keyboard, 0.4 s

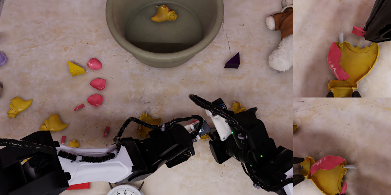R 138 800 235, -41 74 53, 85 9 53, 4. L 62 818 234, 46 73 51, 49 27 -83, 22. Camera 850, -4 92 39, 100 4 0

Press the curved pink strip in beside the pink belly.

R> s1 x4 L> x5
